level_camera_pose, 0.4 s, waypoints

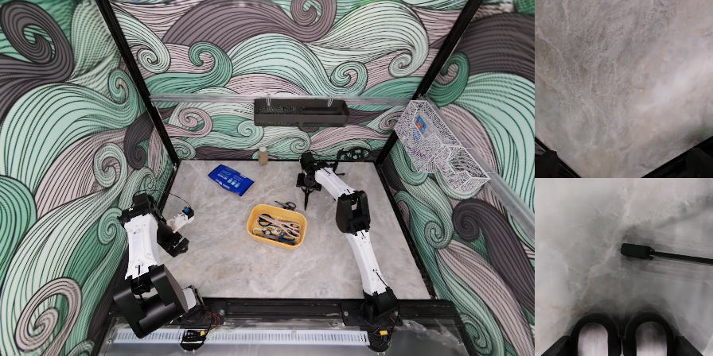R 218 879 689, 9 91 40, 97 0 -23, 70. L -323 755 328, 10 99 14, 79 1 -61, 88. Camera 893, 1 77 64, 100 -1 0
R555720422509591540597500477070 L419689332510599514579501439088

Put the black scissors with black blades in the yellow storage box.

R555718420509593536598499478030 L419689332510599514580501439089
